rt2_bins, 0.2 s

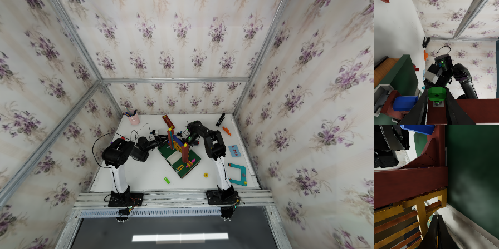R 300 -30 82, -49 67 -56, 32 -46 -83, 0. L 384 65 127, 46 -89 1, 1 1 100, 25. Camera -128 -71 883, 65 -1 -76, -2 -100 0

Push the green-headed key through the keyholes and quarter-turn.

0 127 128 129 128 128 128 255 128 128 128 127 128 129 255
